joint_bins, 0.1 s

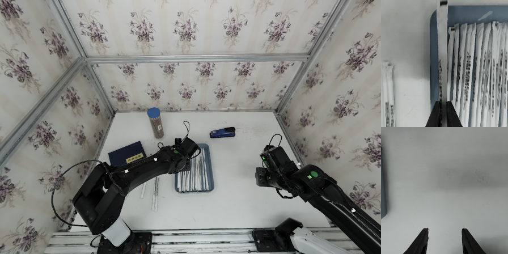R joints 26 56 51 -63 15 29, 204 -245 166, 46 -4 -89, -9 -100 0, 40. L joints -41 98 64 -38 -16 -40, 303 103 77, 41 3 -91, 3 -100 -1, 7. Camera -60 51 789, 65 -1 -76, -2 -100 0

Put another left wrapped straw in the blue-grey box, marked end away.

128 128 128 128 128 128 113 121 136 140 123 126 121 16
